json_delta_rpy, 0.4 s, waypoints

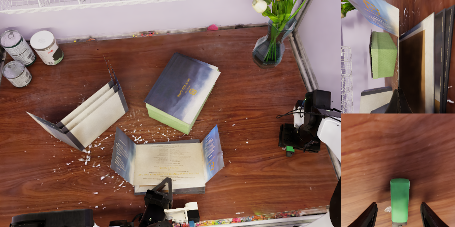R 315 -369 21, 14 -3 -99, -19 -98 0, 63. L 183 20 54, 90 -31 -30, -32 0 -95, 1. Camera 9 -6 874, 43 2 -90, 1 -100 -2

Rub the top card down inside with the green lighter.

{"right": {"rotation": {"roll": 0.0, "pitch": 0.1, "yaw": 0.0}, "grip": 0.68}, "left": {"position": {"x": -2.4, "y": 2.2, "z": 1.6}, "rotation": {"roll": 0.0, "pitch": -0.2, "yaw": -0.4}, "grip": 0.00}}
